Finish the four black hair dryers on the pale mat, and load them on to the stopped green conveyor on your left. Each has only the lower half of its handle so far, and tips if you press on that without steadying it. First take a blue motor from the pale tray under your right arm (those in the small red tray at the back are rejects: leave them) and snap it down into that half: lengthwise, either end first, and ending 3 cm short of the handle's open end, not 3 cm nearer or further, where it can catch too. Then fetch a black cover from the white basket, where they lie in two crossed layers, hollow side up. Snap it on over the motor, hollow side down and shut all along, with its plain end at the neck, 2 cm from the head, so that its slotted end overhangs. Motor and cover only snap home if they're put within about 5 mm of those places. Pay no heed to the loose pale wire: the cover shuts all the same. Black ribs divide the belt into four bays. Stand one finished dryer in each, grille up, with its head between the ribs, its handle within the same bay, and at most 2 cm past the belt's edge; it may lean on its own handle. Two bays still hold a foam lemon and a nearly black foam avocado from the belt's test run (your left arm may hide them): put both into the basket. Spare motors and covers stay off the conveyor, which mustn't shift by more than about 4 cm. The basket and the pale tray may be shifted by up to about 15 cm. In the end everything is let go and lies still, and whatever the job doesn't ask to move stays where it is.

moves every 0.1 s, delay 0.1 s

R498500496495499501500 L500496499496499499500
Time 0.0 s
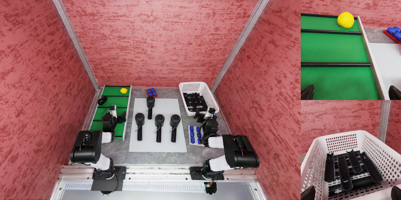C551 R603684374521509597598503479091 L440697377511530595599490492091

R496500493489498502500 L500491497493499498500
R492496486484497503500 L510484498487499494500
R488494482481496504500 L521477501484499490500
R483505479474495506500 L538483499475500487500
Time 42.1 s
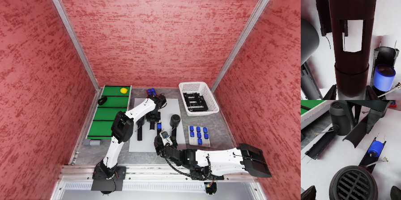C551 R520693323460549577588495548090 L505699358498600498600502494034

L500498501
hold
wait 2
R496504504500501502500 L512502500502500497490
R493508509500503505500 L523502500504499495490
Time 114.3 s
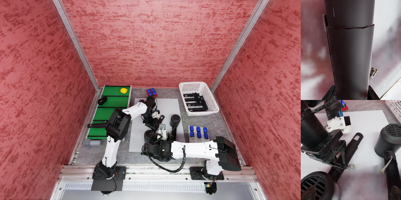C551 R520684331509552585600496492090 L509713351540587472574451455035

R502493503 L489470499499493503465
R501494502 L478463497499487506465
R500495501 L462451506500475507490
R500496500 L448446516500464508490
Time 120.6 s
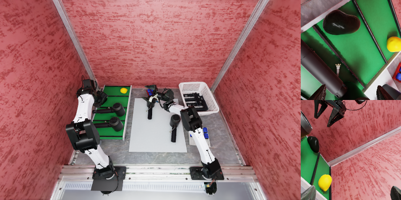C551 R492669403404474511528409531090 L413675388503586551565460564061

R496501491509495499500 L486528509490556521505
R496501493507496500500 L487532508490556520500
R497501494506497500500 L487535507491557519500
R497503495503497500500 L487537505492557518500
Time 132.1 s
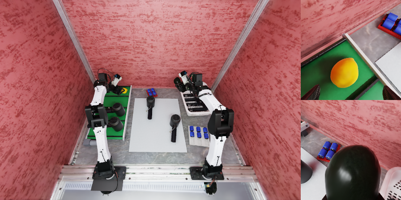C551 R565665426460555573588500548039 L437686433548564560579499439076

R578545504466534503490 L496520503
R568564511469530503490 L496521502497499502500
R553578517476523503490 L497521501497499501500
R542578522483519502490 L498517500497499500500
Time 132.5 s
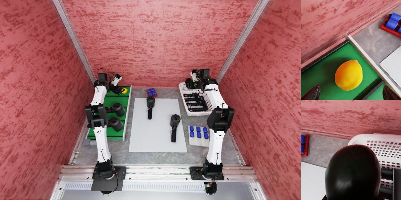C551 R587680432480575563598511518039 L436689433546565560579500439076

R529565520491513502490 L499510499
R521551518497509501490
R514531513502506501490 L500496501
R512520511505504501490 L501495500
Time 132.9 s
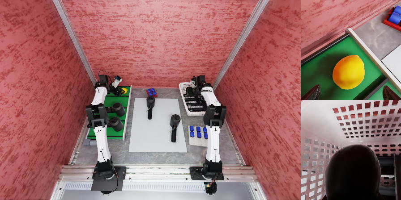C551 R591703435485583554599513508039 L436692433546566559579499439076

R511518508504504501490 L501496500
R510516506504503501490 L501496500
R510505508505503501490 L501496500
R509500508505503501490 L501496500
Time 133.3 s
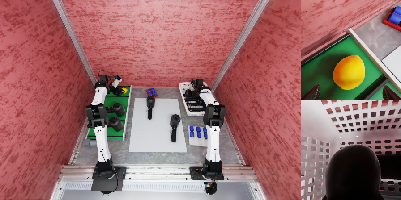C551 R592711434485583553599513507039 L436692433546566559579499439076

R509492509505503501490 L501496500
R509493507504503501490 L501496500
R509493506503502501490 L501496500
R509493506503502501490 L501496500
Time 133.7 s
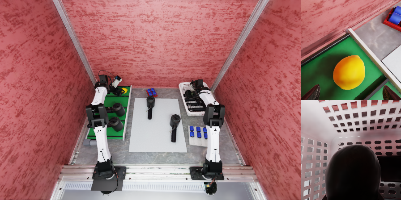C551 R592712435486583554599512507039 L436692433546566559579499439076

R508494505503502501530 L502496500
R506495504502502501530 L501496500
R503486498501500501520 L501496500
R499479491 L501496500
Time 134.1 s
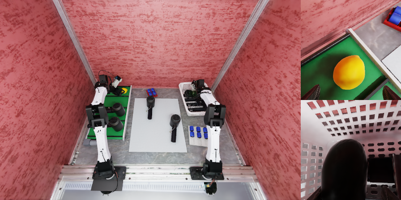C551 R595711435487582556599513505067 L436692433546566559579499439076

R499469487 L502496500
R500459483 L501497500
R501456485 L501498499
R502459487502499501500 L501498499
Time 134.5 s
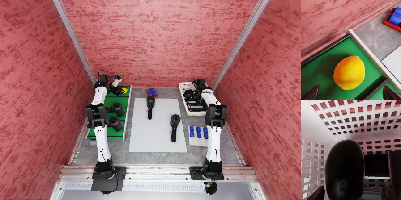C551 R595706434487582556599513504067 L436691433546566559580499439076

R500473489 L501498499
R498483491
R496489491
R495491491
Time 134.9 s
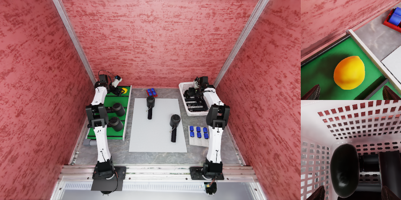C551 R597700433488581558599513504067 L436691433546566559580499439076

R496490492
R496490492
R496489494
R497490496
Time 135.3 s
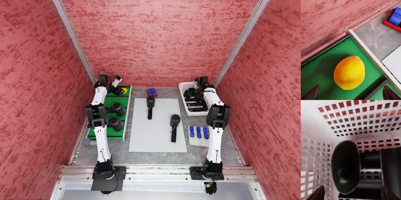C551 R596700432487582556599514504067 L436691433546566559580499439076

R498494499
hold
R500504500
R500504500
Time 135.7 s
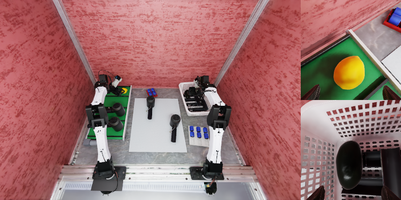C551 R596697431486581557599514505067 L436691433546566559580499439076

R500503501
R500503501
R500503501
R500503501
R500503501
R500503501
R500503501
R495494492495499502500 L504502507
R489484483491498505500 L509503514
R474469469487494510500 L511511520501500499500
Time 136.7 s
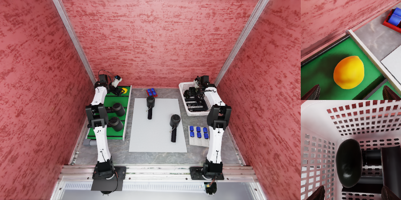C551 R595696430485582556599514506067 L436690433546566560580499440076

R460463457484492515500 L514527524501500500500
R446468449481489521500 L513547518497500500500
R434471445480486526500 L510554515495500500500
R423471450482483531500 L505541512496500500500
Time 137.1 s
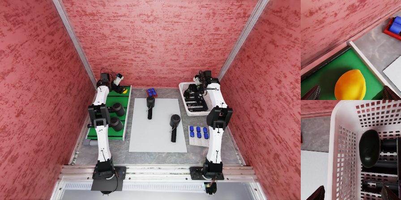C551 R584682420467584544594530513067 L440693438547564561579500439076

R419471455484482534500 L502527510
R416476466488481538500 L500516508
R414485474489479542500 L501513506
R415495482491477544523 L500514506
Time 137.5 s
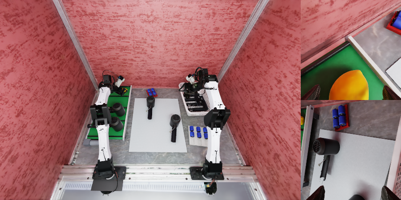C551 R561672410435570528576560525067 L440696439547565560579499439076

R417497488495476545523 L500515505
R431508492497478539512 L500515505499499501464
R444515494498481533500 L500515504499499501464
R466510497500488523500 L501516501497500501481
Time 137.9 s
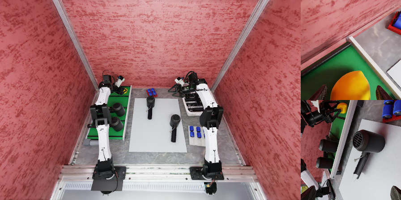C551 R541674407412545511546582534090 L440697440547564561579500439050

R482504499500493515500 L501514497496500500500
R492497500500496509500 L501501497497500500500
R495494500501498506500 L501488497
R496497499499498504500 L515466496504505498500
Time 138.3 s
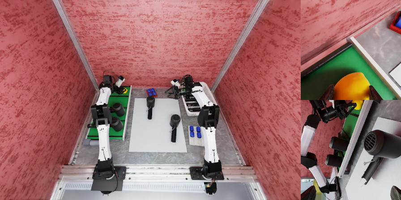C551 R535676407406533505533587537090 L440697441547564561579500439041

R497500499498499503500 L530448494511509496500
R498500498498499502500 L554452477513515493500
R498501499 L573445466518520491500
R499502499 L584442458523524490500
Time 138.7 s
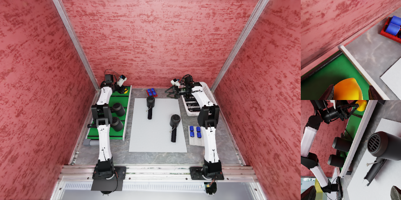C551 R535675407405530504530588538090 L448694438552561559575500434040

R499502500 L586443458527526488500
R499502500 L584452459528528487500
L580461458527529487500
L579469460526530486500
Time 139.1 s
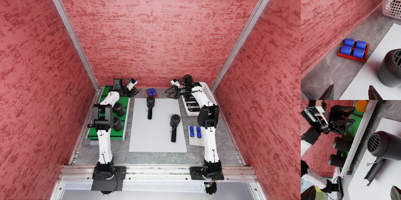C551 R535676407405530503529588537090 L478686424574543552554506416040

L581474459525532486500
L583469461527534485500
L583468463528535485500
R501499500 L572482468522531487500
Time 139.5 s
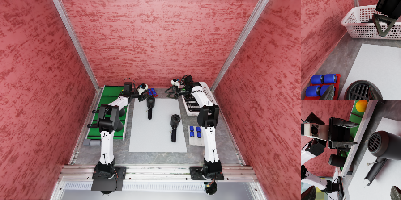C551 R534675407405530503529588537090 L502682415590525536531519407040

L560496472516526490500
L534496482510517494500
L513491489507509496500
R501502500 L501487495505505497500
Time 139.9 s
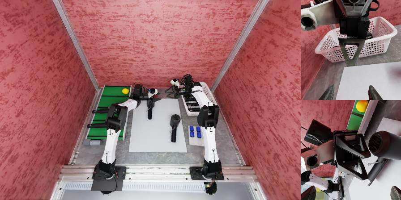C551 R534674407405530503529588537090 L522683408598513515511529405040

R502502500 L497488498504503498500
R501501500 L497490498503502498500
L497492499
L496493499
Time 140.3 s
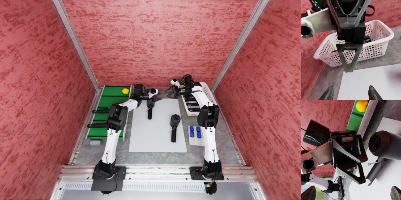C551 R534674407405530503529588537090 L523681407599511512508533406040

L497495499
R501502500 L497496500
L499497499
L500497499
